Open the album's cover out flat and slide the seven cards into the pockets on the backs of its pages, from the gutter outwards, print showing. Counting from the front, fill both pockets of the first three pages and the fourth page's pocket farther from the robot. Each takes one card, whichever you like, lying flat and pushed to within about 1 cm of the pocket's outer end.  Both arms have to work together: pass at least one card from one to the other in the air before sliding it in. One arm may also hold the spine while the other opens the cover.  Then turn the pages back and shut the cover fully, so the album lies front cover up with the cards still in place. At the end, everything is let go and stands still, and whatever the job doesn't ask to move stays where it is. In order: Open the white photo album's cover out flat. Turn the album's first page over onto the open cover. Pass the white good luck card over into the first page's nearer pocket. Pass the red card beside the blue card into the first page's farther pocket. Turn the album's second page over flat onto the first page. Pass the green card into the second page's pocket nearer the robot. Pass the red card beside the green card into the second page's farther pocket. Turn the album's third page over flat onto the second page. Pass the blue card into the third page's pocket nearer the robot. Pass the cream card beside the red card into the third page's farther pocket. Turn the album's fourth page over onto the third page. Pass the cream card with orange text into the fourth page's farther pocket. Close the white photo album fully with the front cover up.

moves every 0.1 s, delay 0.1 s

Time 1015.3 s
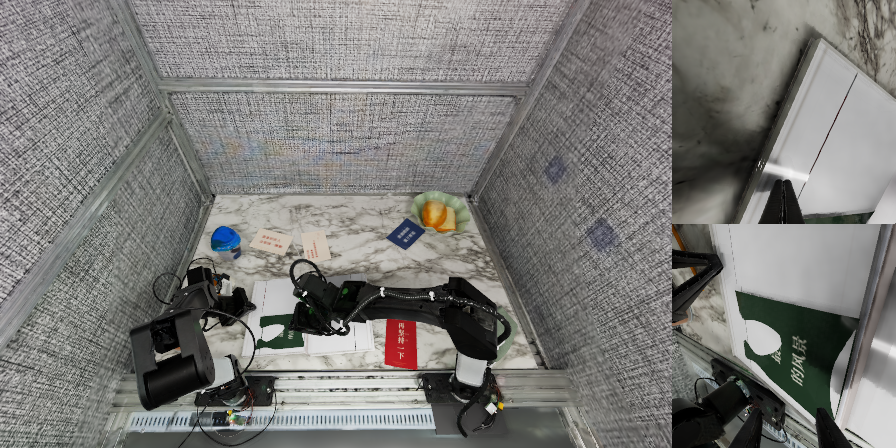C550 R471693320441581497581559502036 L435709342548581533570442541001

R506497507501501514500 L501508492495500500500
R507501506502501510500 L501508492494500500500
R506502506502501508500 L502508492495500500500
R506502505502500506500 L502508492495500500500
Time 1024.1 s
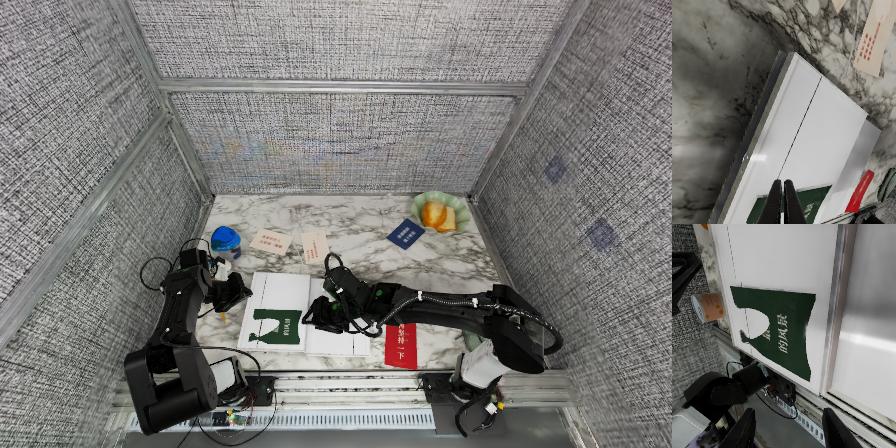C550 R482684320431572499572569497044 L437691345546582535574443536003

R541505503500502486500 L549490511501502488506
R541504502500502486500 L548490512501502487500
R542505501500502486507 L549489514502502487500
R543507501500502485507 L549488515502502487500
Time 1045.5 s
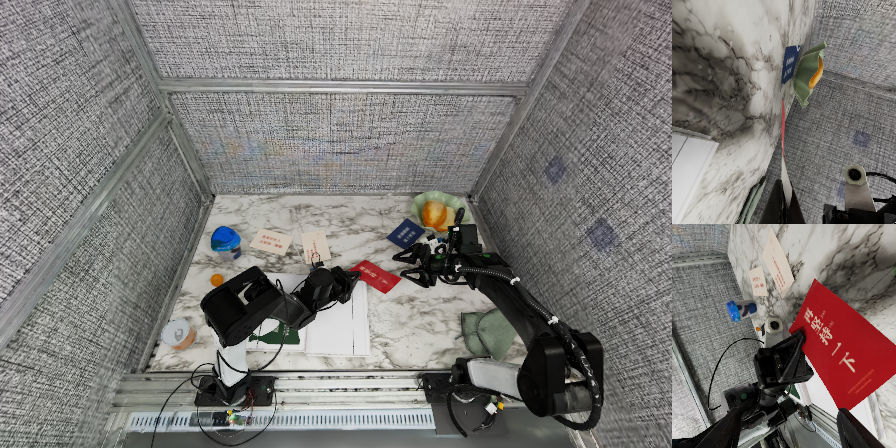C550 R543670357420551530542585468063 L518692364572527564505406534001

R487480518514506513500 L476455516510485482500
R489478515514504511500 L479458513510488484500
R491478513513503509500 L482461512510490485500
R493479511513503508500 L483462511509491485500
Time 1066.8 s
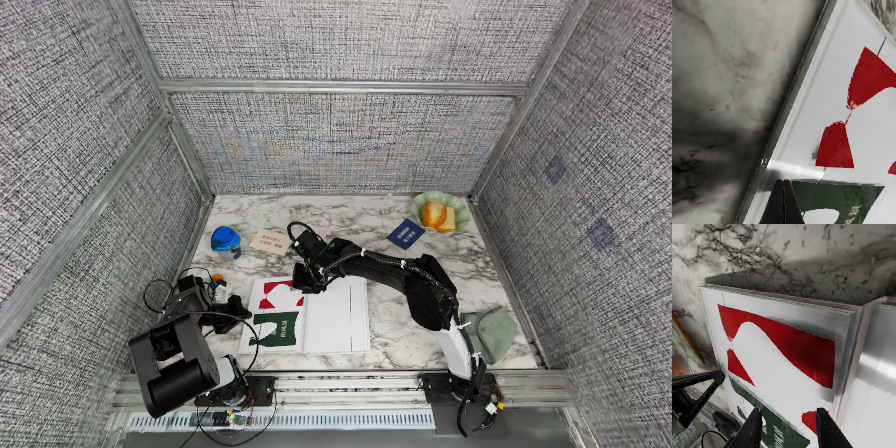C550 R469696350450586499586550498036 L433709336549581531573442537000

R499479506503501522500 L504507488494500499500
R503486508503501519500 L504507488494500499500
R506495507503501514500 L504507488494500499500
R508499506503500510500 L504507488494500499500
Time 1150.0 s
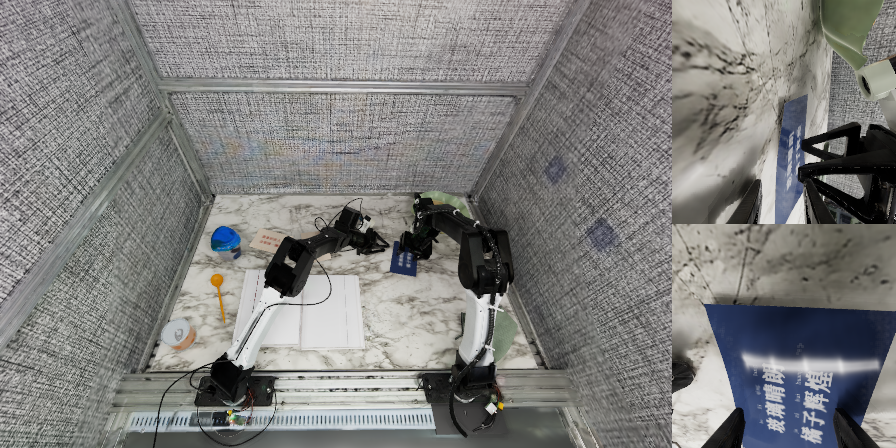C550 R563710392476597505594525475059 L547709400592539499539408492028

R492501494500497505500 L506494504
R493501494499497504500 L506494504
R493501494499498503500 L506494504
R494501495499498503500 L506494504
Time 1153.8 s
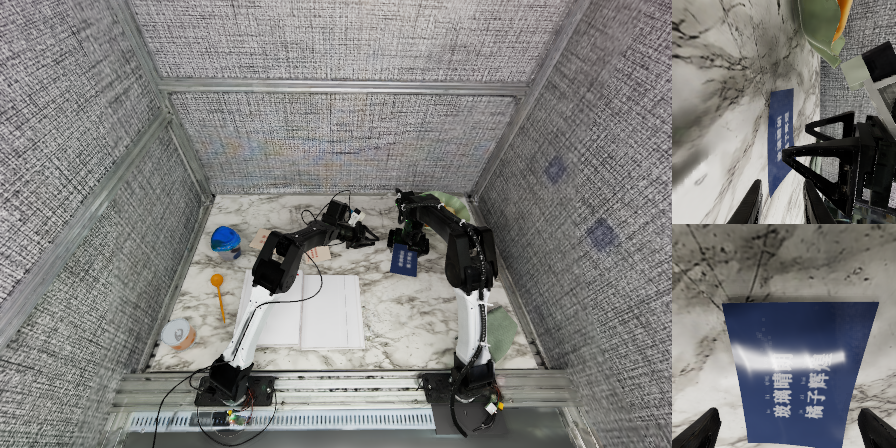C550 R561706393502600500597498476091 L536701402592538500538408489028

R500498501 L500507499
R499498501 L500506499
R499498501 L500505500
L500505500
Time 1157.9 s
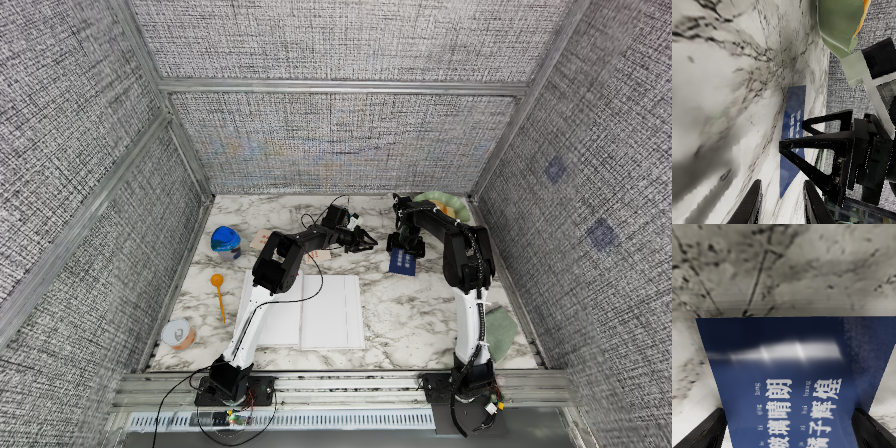C550 R561712393502600501597498477082 L535705400592539500539408493028

R503509493497500501495 L506491502
R502509493497501503495 L510493502
R502509492497501505495 L515495502
R501508492497500507495 L518498503
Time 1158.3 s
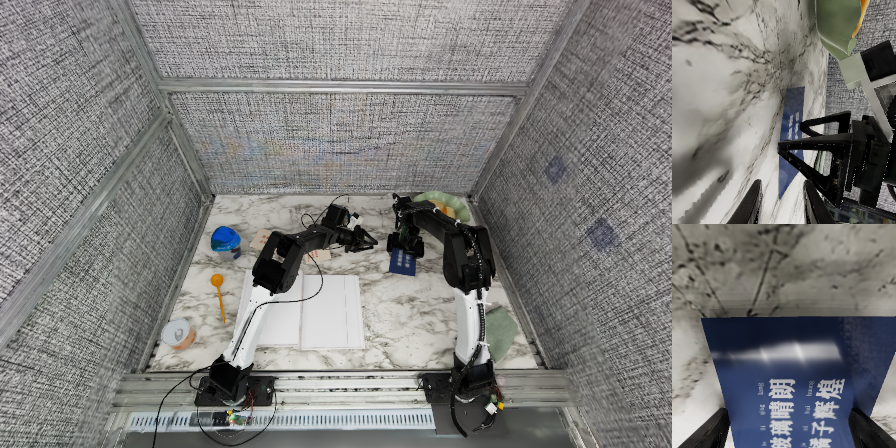C550 R560712393502600502598499478078 L535704401592539501539408493028

R500508491497500509509 L522504501
R500507491496501512495 L522512499
R500505491497501514495 L520518499
R500504491497501514495 L517518500
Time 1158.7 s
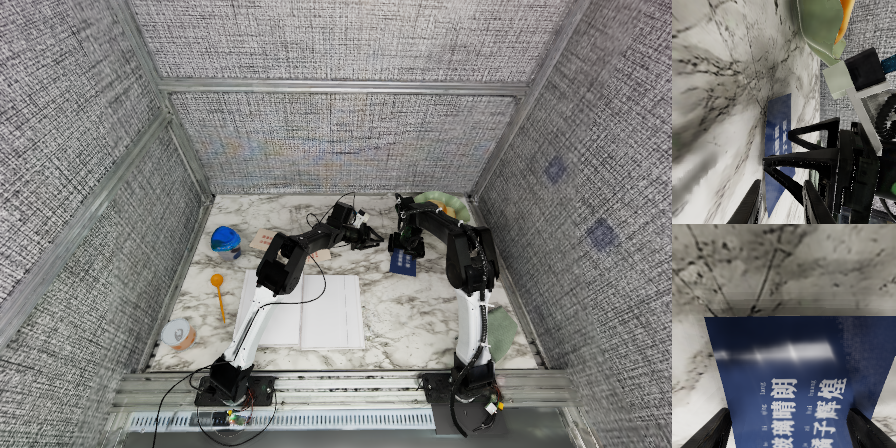C550 R560711393496600504598505479075 L542703401593538501538408490028

R501505491497501512495 L512513502
R501505491496501512495 L511509502
R501505491496501512495 L510508501
R502504491497501512495 L512509501
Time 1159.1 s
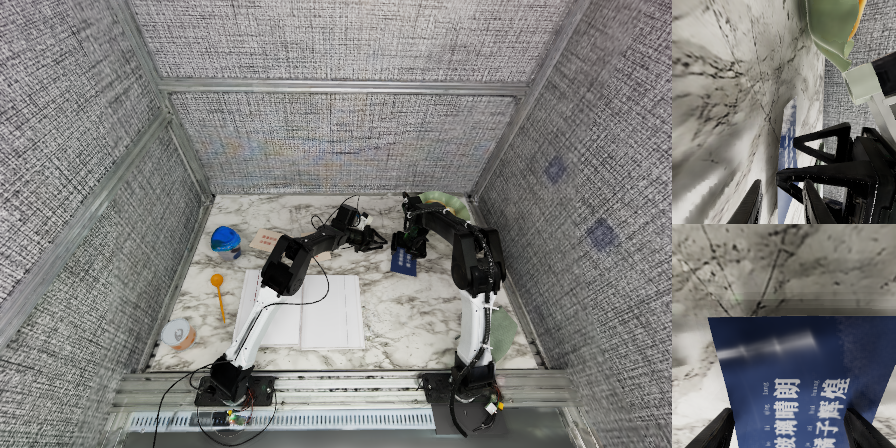C550 R560710393487599505597514479073 L544705401593538501538408491028

R502503491498501514495 L513512500
R503501491498501516495 L513513499
R502503491497501513509 L509512499
R502505492496501508495 L506510499
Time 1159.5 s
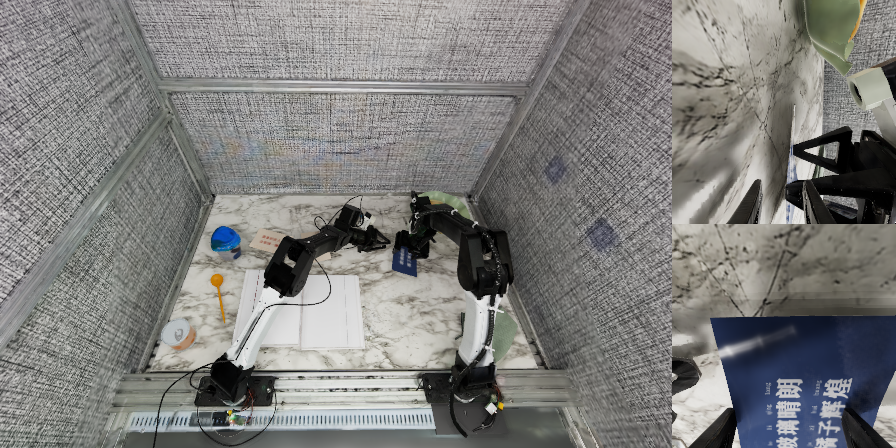C550 R561708393473596508594528480070 L548706401593538501538408491028

R501507492496501504495 L504508500
R501507492496501503495 L503508501
R502508491496501502495 L503508501
R502508491495501502495 L503507500
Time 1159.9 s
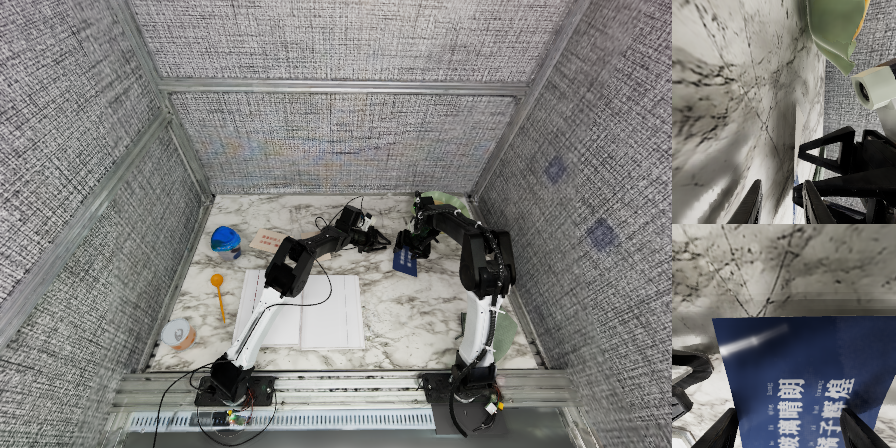C550 R560708393472596508593529480067 L548706402593538501538408491028

R502508491495501502495 L502508499
R502509491495501502509 L502506499
R503509491495501502500 L502503499
R503509491495501501500
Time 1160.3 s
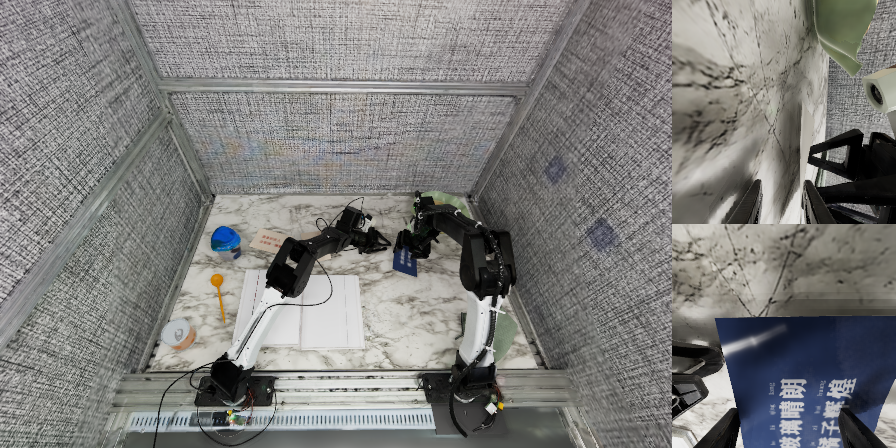C550 R560708393471595508593530480065 L548708402592538501538408491028

R503509491495501501500
R503509491495501501500 L500498500
R503509491495501501500 L500498501
R503509491495501501500 L500498501
R503509491495501501500
R503509491495501501500
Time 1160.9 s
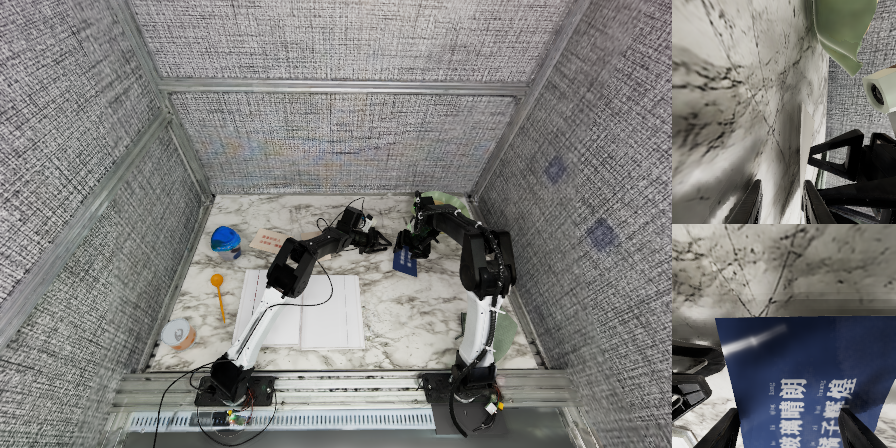C550 R560708393471595508593530480065 L549708402592538501538408491028

R503509491495501501500
R503509491495501501500
R503509491495501501500 L508500499
R503509491495501501500 L516501499499499500500
R503509491495501501500 L523501498
R503509491495501501500 L526505496
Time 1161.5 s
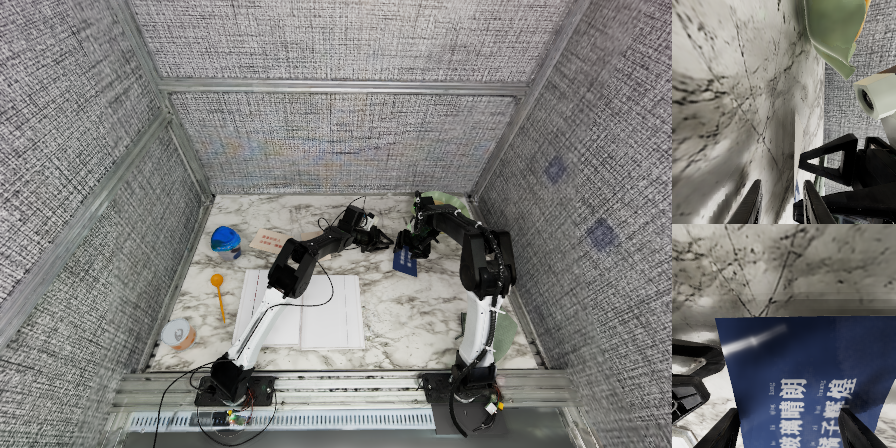C550 R560708393471595508593530480065 L551707403593537502537408489028

R503509491495501501500 L521507496497499502500
R503509491495501502500 L515508497497499502500
R503509492495501502500 L511507494497500502480
R502509492495501502500 L509505493497501501480
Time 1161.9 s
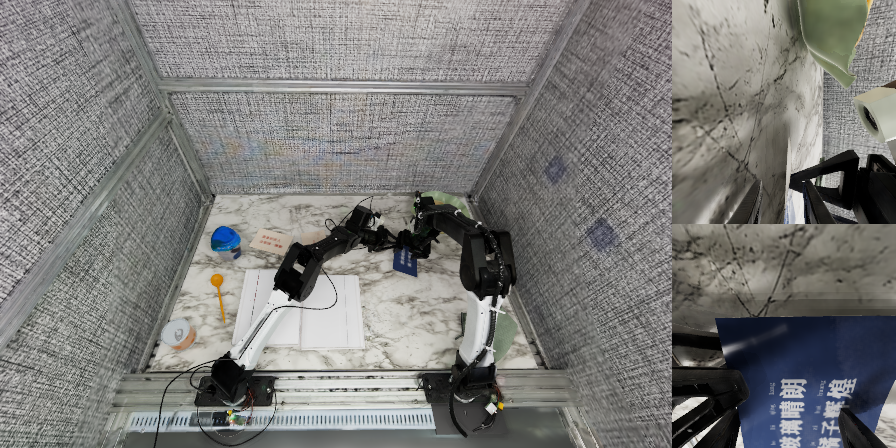C550 R560708393471595508593530480065 L557707403593537504537408490023

R502509492495501501500 L506505493497501501483
R502509492495501501500 L503505495498501501494
R502509492495501501500 L503504495
R502509492495501501500 L502504495
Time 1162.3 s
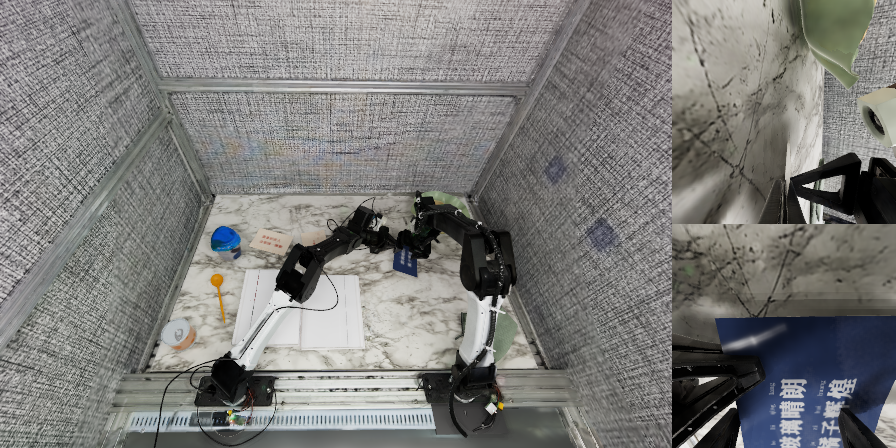C550 R560708393471595508593530480065 L559707403593538504538408491002

R503509492495501501500 L502504495
R503509492496501501500 L502504495
R502509492495501501500 L502504495
R504500491495501501514 L502504495
R506492491495501501512 L502504495
R509478491495501500515 L500498496
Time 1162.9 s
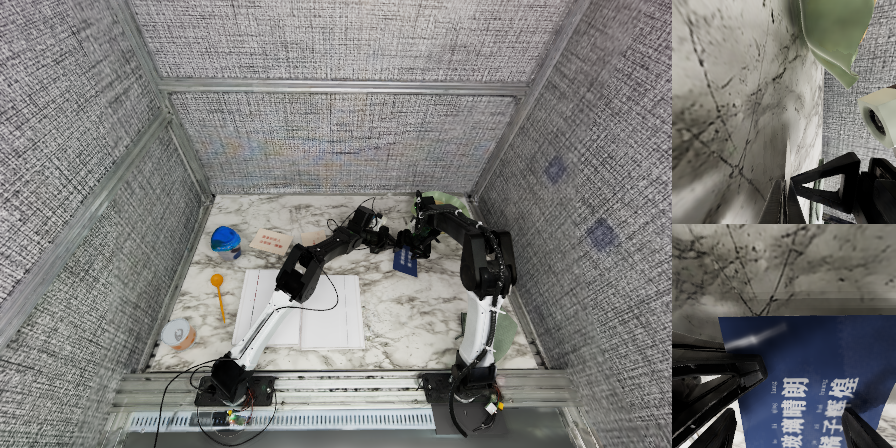C550 R561708392470595507593531479074 L559707403593537503538408491001

R510463495498501501507 L497495497
R511455498500501501505 L492482499
R511452501 L486470501
R511445495505503506500 L481449500498498502500
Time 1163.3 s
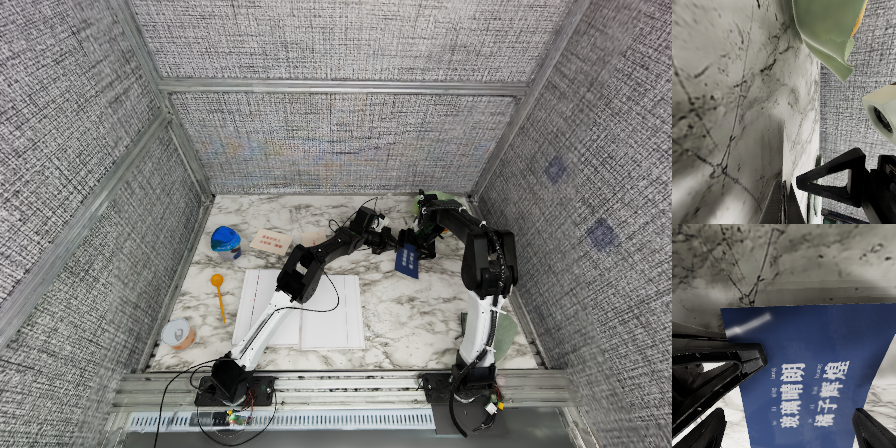C550 R563703390471596501593529477084 L560706401593537501537408490001

R511438491507506511500 L479429499
R508445492508505511493 L482432503502497499500
R506444490509506513493 L479435503503490495500
R503447487508506515495 L474448501501484493500
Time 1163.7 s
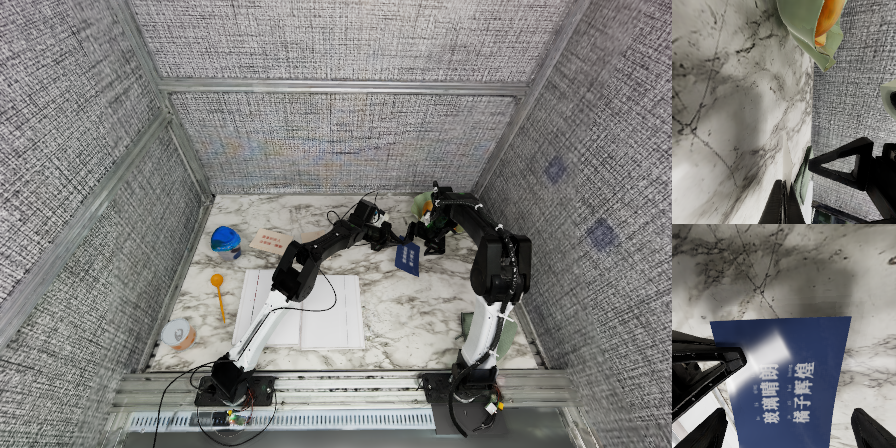C550 R567690388464593508589536474078 L557694397592540500539408494001

R502456489506505513500 L476462504500484493500
R502450489508507515495 L475454509503479489500
R501446487509508517495 L472445509505476487500
R497442482510509519494 L464442503504472486500
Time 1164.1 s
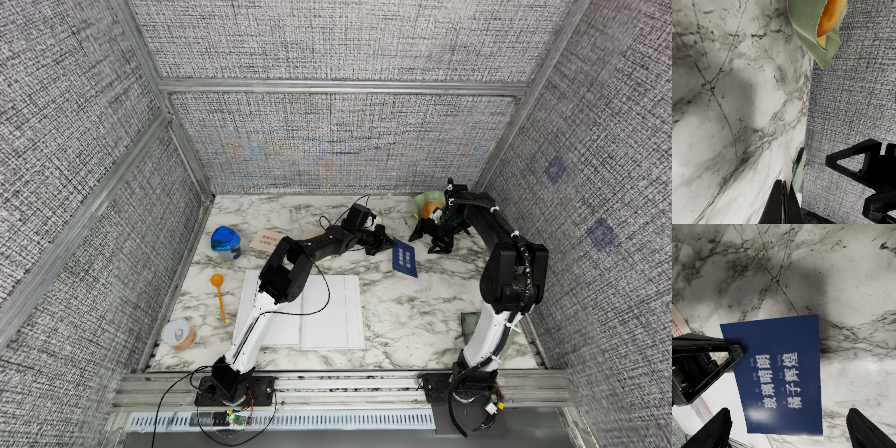C550 R568683385456589512584546471075 L551695392591541508541409506001

R494438481512510520500 L464434503506471484500
R486441478512510521493 L463434503507470482500
R480446476511510521495 L461441502506469482500
R473454477511510521493 L458448501505468483500
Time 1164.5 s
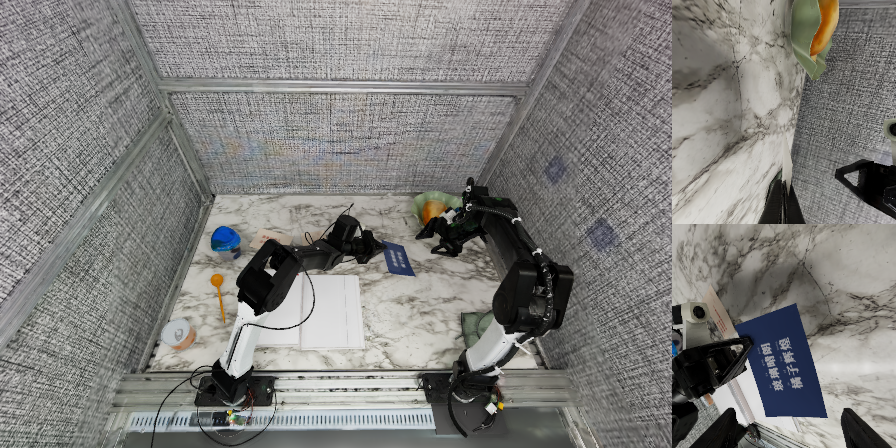C550 R566670376442579523571562466067 L539688386588536532531407518001

R468459479512511522500 L456453500504468483500
R465467483513511522500 L455455500504468483500
R460472487514510522500 L454456499504468482500
R459477492515510522500 L453460499504468482500
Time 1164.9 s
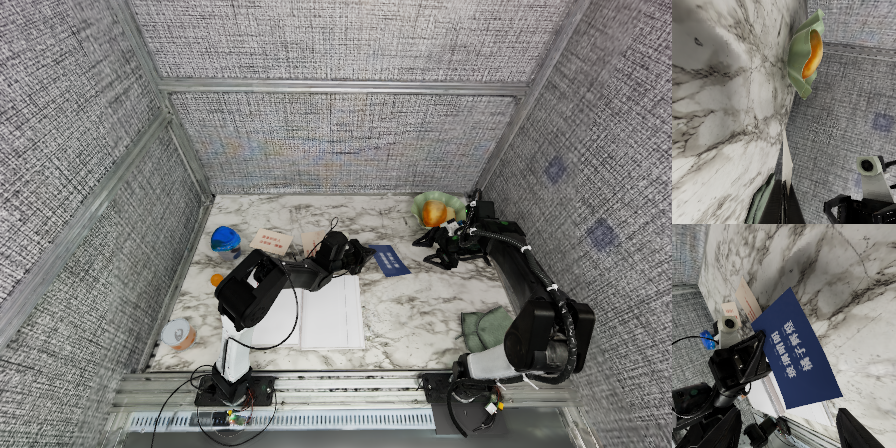C550 R559667367434568532557573462063 L530686380581532550521406526001

R460481496516511522500 L452465497504467483500
R462481501517511521500 L453469498504469483500
R467478506517511519500 L456472500504471484500
R474474511517511517500 L460473503504474485500
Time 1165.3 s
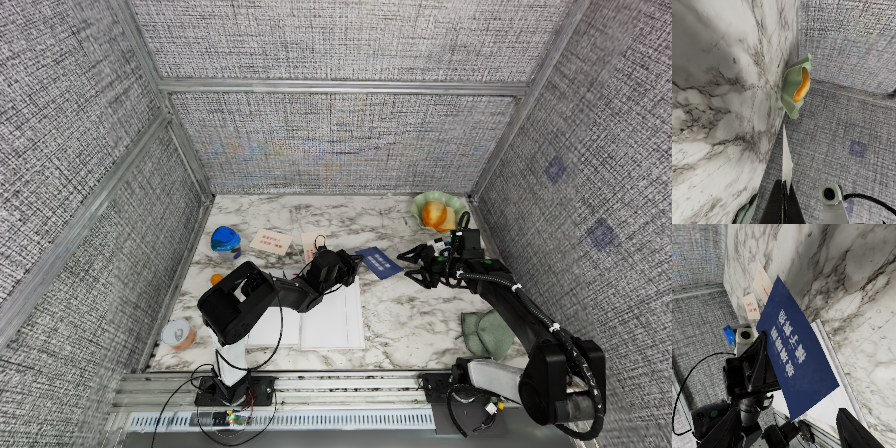C550 R545674358426554540540583461063 L519685374566527570506405531001

R485469515516510513500 L469472507504480487500
R488469514515509512500 L472472506504483488500
R489469512515508510500 L474474505504484488500
R488474507513506510500 L474478501504486489500
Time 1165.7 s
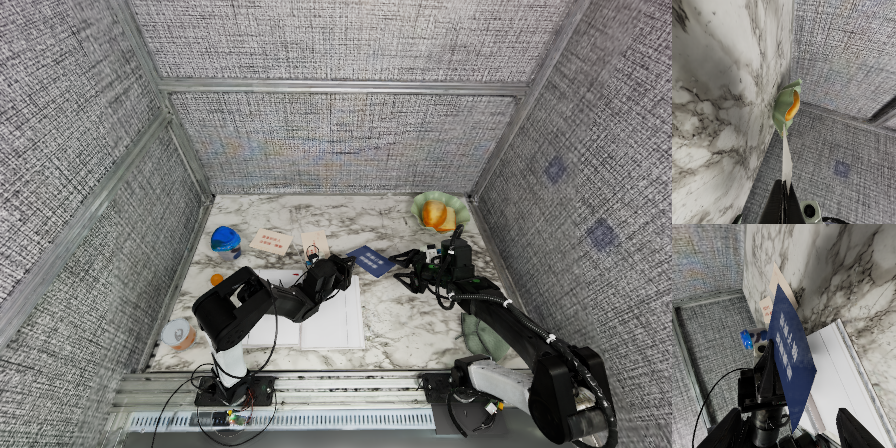C550 R540674359425547547531588463063 L514685374558525577498405532001

R490474506512505509500 L476479501504487490500
R493473508512505509500 L477478503504488491500
R493472507512505508500 L479477503504488491500
R492473506512504508500 L479477503504489491500
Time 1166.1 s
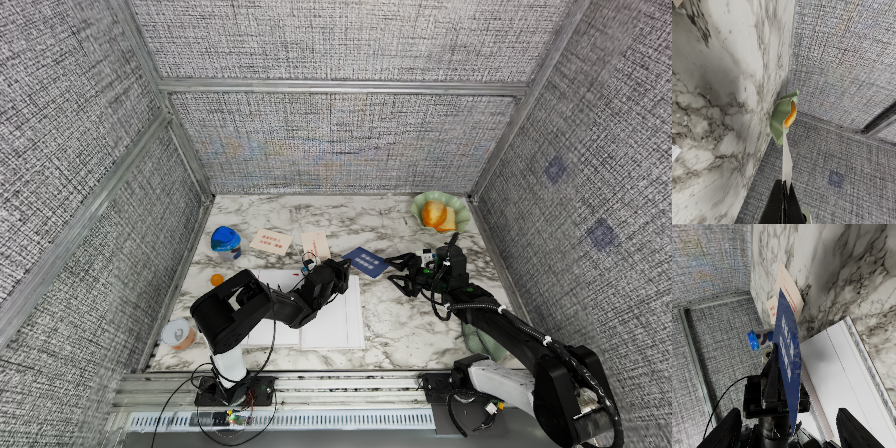C550 R537676358425542551525590464063 L510685372552524582493406532001

R492473505512504508500 L479479502504489491500
R494473506512504507500 L481480503504491491500
R497472507511503506500 L483479504504492492500
R499471507511503505500 L486478504505493492500
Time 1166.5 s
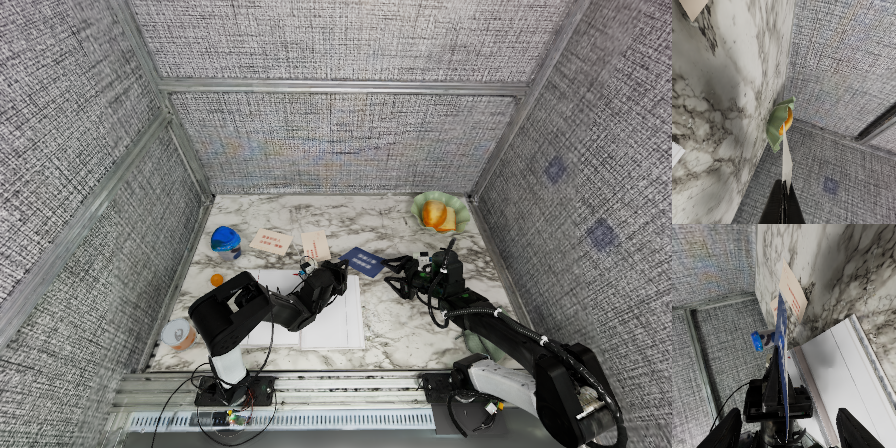C550 R534677358425539553523591465063 L508686371549523584490406532001

R500471507510502505500 L487478504505494493500
R500473505509502505500 L487479504504495493500
R499474505509501505500 L487480504504495493500
R500477504508501504500 L489482504504496494500
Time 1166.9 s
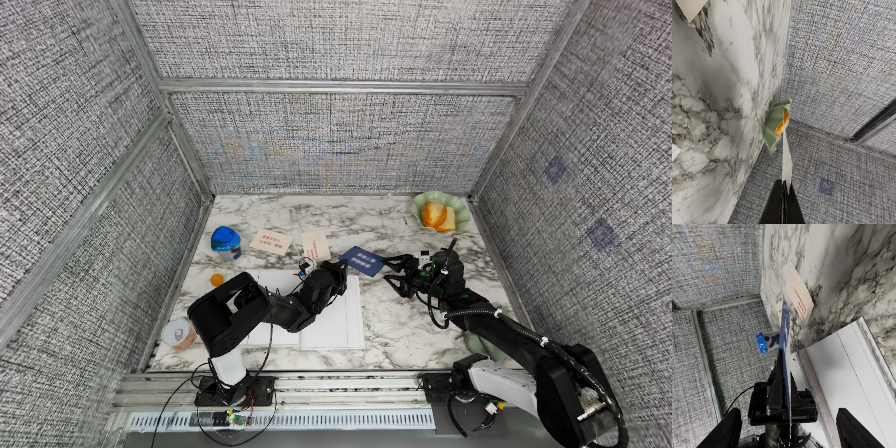C550 R535673359425535556520593469063 L507683371548521585487406530001

R500485503505501502500 L493488504503497496500
R500492502 L495495504
R500495502 L496500503
R499497501 L498501501
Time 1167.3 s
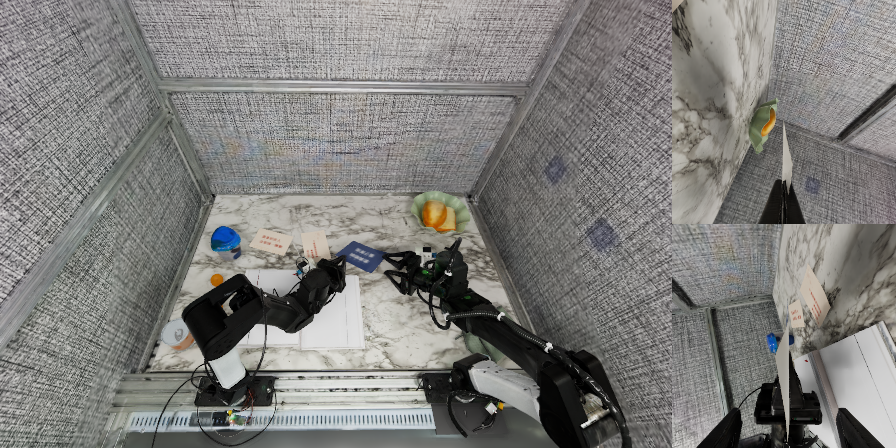C550 R535670359425531558518594472063 L506680372546516587482405527001

R499497501
R499497501
R499497501
hold
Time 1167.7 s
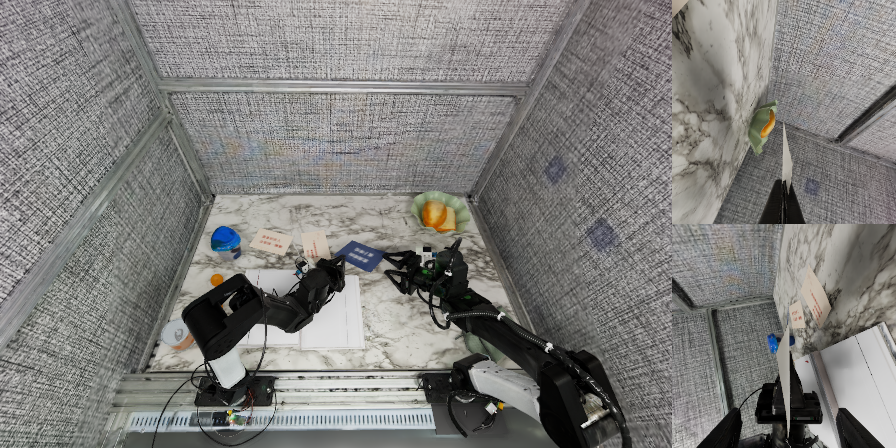C550 R535670360425531558518595473063 L506680372546516587482405527001

hold
R500502499
R500502499
R500502499
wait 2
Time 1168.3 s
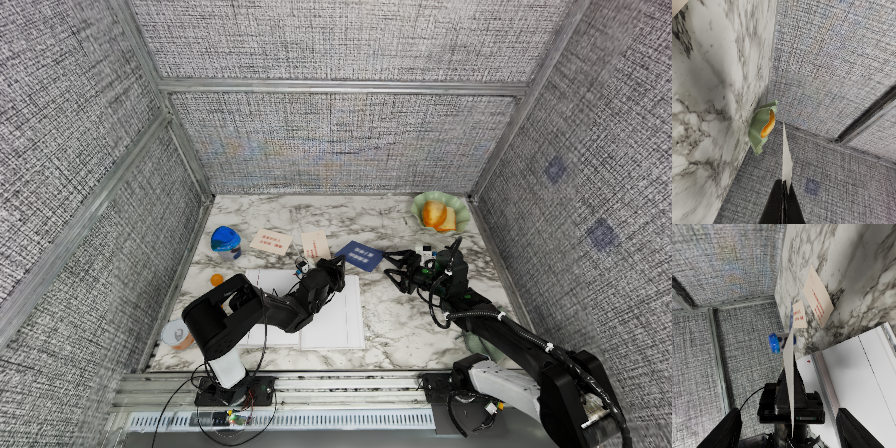C550 R534669360425531558518595473063 L506680372546516587482405527001

hold
hold
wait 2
R495503503501500500493
R490505506501500500493
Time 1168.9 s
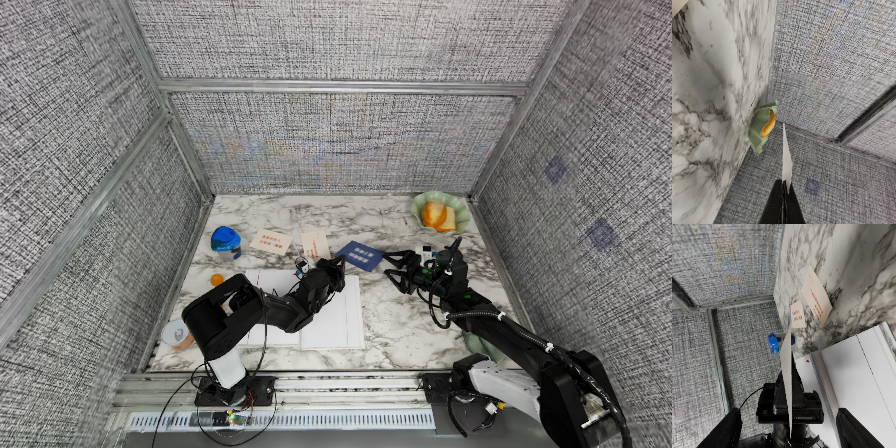C550 R534670360425531558518594473061 L506680372546516587482405527001

R486507509501501500491
R485507512501502500494
R491501510503502501481
R496495509503502501484
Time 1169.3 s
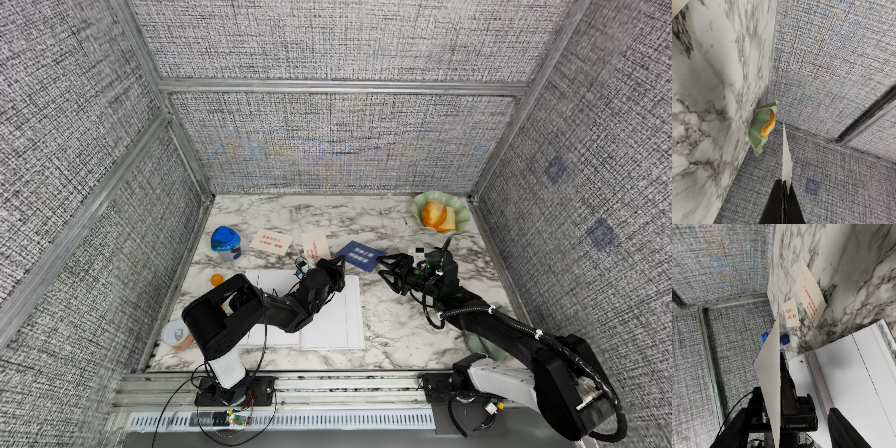C550 R530674360425534556520593471048 L506680372546516587482405527001

R500493507504502502491
R500494505503501501500
R500496504
R500498503
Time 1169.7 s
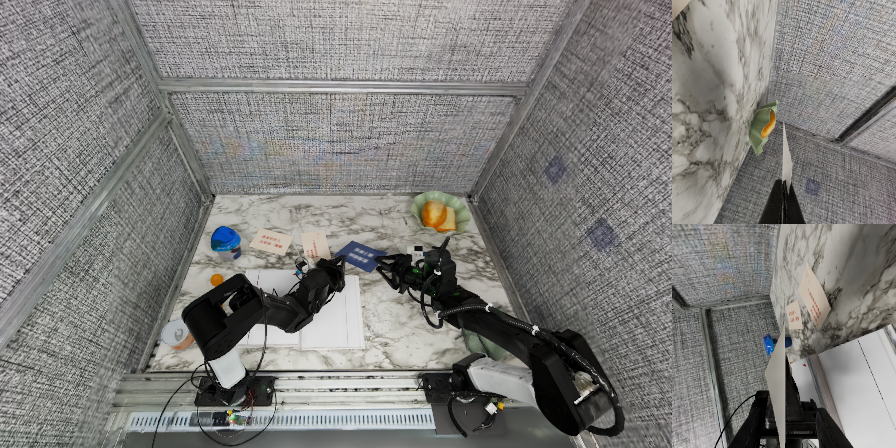C550 R529673362425533558520594473036 L506680372546517587482405527001

R500498503501501501481
R500498503501501501481
R500499502500501501489
hold
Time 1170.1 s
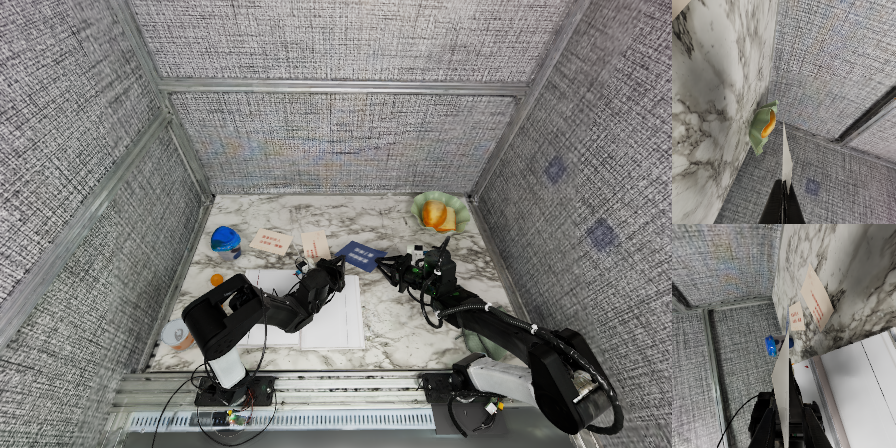C550 R529672362425531559519595474018 L506680372546517587482405527001

hold
hold
R500501500500500500482
R500501500500500500482
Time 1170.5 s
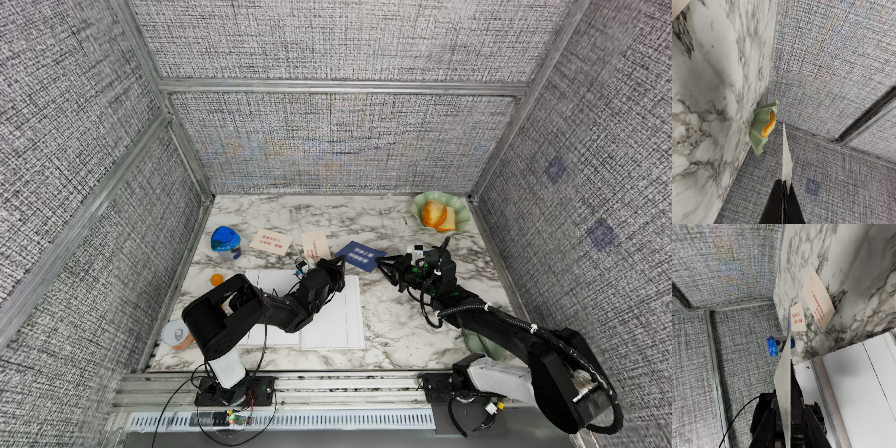C550 R529672362425531559518595473011 L506680372546517587482405527001

R500501500500500500495
hold
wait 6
L500500500500500500520
L500500500500500500520
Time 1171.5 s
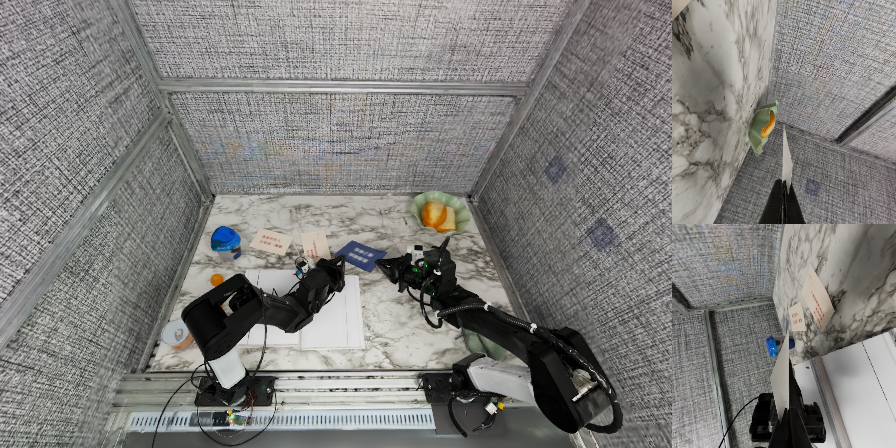C550 R529672363425531559518595473001 L506680372546516587482405527003

L500500500500500500515
R501502498
R501503498
R501503498
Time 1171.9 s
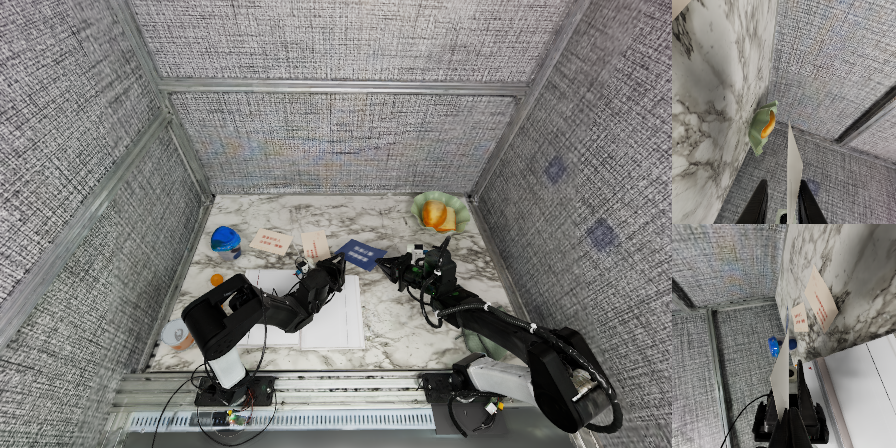C550 R529671363425530559518595474001 L506680372546516587482405527021

R501503498 L493498487
R501503498 L486496474
R501503498 L483494468
R495505492499496498500 L477487475498503503500
R489505486500492498500 L470485485495505508500
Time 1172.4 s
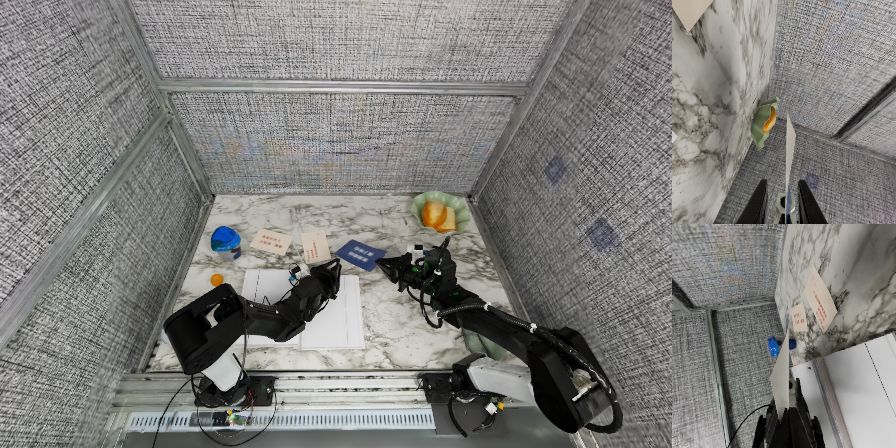C550 R529672363425530559518595474001 L501678365547516587483405527021

R485505483500489498500 L467487490493508511500
R482505480501487498500 L466495490491510515494
R481506478501486498500 L468508486487514519494
R482506478501487498500 L473512485486515520500
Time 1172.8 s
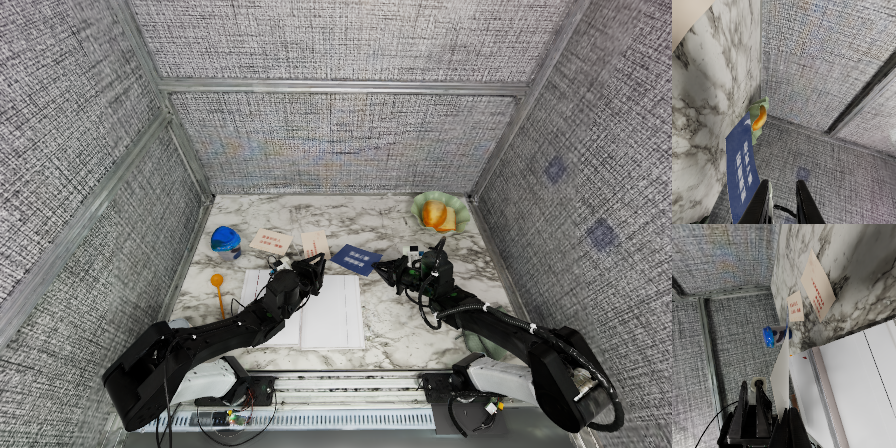C550 R526673359421531553521595476001 L488667362548518586487405527017

R482508477501486497500 L472510484487516519495
R481509476500486497500 L472508483487518518495
R482509478500486497500 L473509482488517516500
R482509478500486497500 L473511480488518515500
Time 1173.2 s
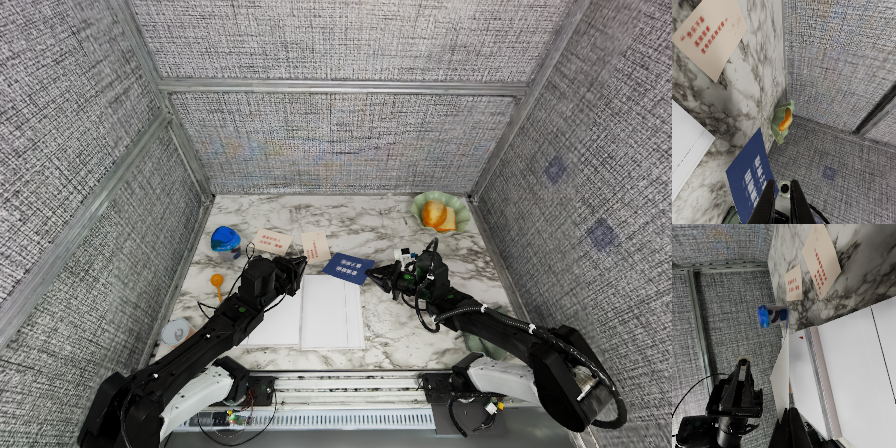C550 R520674352415532543526595481001 L473667360551536578507408538010

R482509479500486497500 L473513479488519515500
R482508479501487498500 L473513480489518514500
R481506479501486498500 L472512479490519513500
R481505479501486498500 L472512478491520512495
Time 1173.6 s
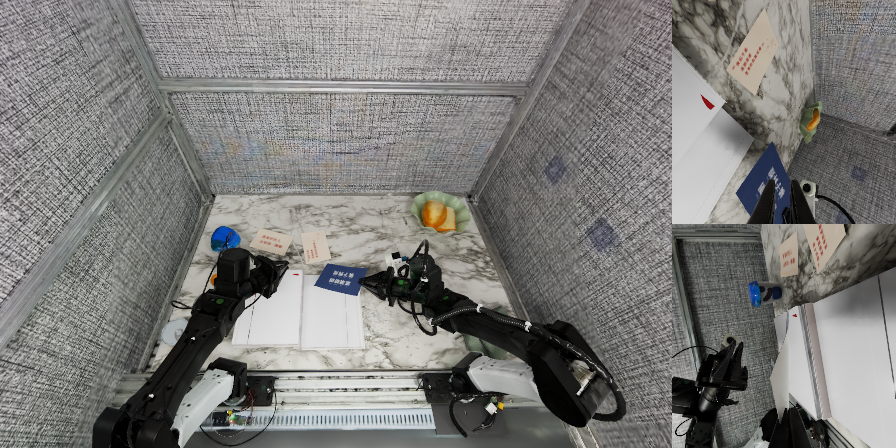C550 R515676346412535533531594484001 L461670356553551568524414546010

R482504480501486499500 L474512480491519511500
R481502480501486499500 L476516479492520511495
R480500481502486499500 L476519479492521511500
R480498482502486499500 L477519481493519511500
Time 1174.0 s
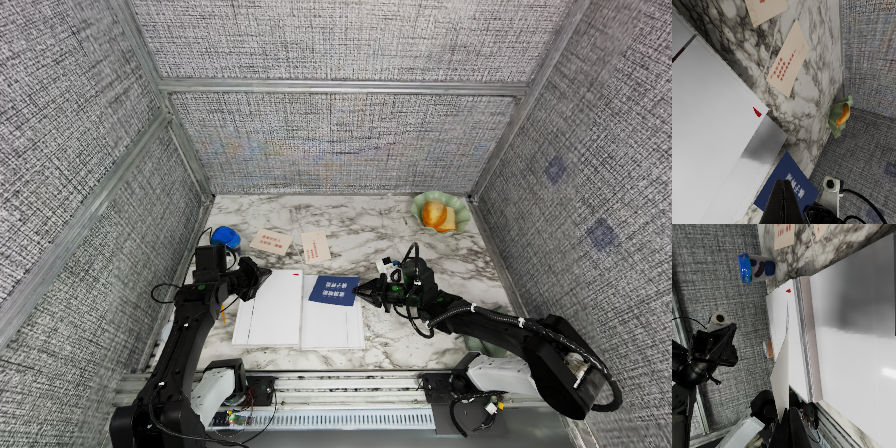C550 R511679341410537523535593487001 L450674353553562558538422550000

R480498482503486500500 L477521483493519511500
R480499481502486499500 L477523483494519511500
R481500481502486499500 L476523486494518510500
R480499481502486500500 L475524486494517510500
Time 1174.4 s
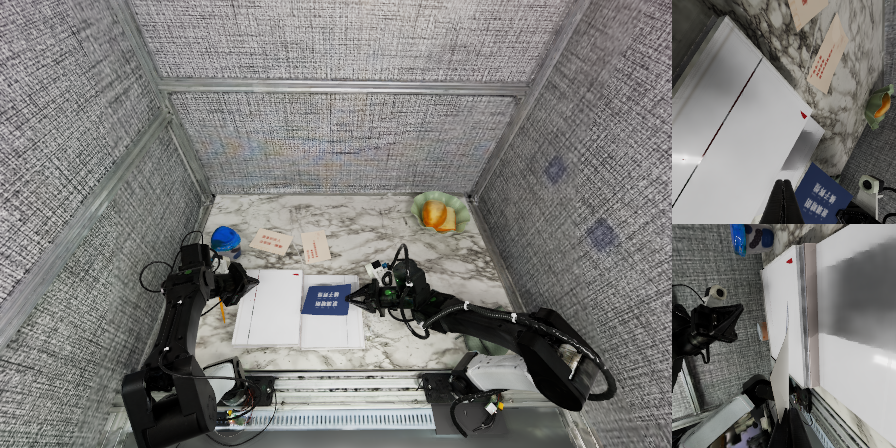C550 R505680335408538511538592494001 L439683348552574543554432550000

R480500481502486500500 L473525487494517512500
R481500481502486499500 L472524488495515512500
R486498487502490500500 L481529491496512509500
R492496493501493501500 L490534494498508505500
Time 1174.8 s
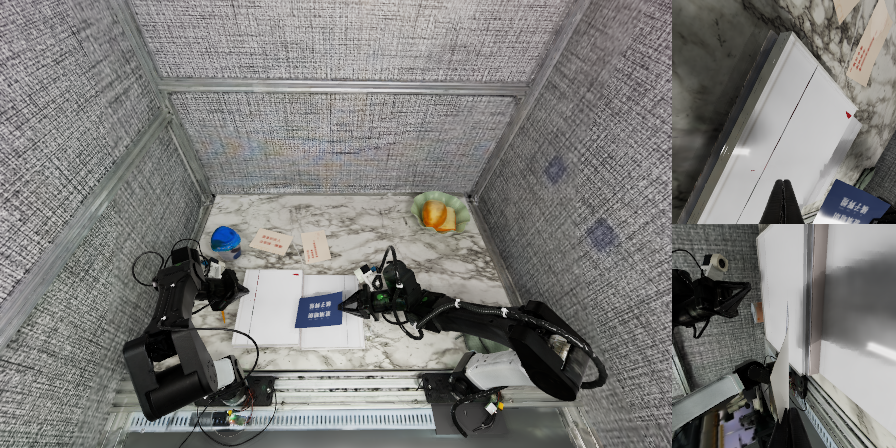C550 R501681330408540502540592499001 L432690346549580534565440546000

R496497496500496501500 L495534497498505503500
R496497498500497501500 L496534497498503501500
R496497498500497501500 L494528500
R496497498 L493525500
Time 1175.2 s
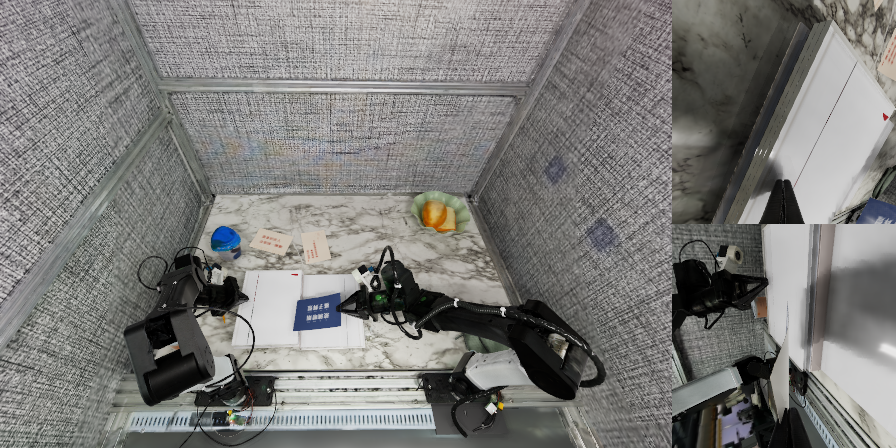C550 R500681329408539500539592500001 L430700345549582530570443543000

R497497499 L495518500
R497501499 L496517499
R499505499 L497516499
R499507499 L498516497
